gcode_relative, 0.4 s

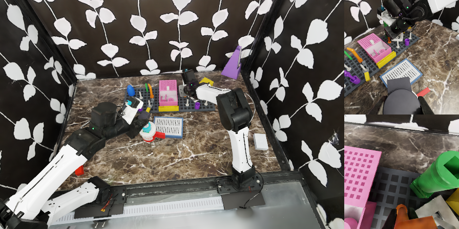R 538 -127 75, 69 7 -72, 11 -99 1, 13. L 230 94 269, 56 -66 -50, -75 -66 2, 36. Camera -160 3 880, 55 -4 -84, -9 -100 -1

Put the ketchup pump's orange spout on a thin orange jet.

T1 G91 G1 X-0.1 Y0.1 Z0.3 A0.0 B0.0 C0.0 S0.0
T2 G91 G1 X0.0 Y0.0 Z0.0 A0.0 B0.0 C0.0 S0.0
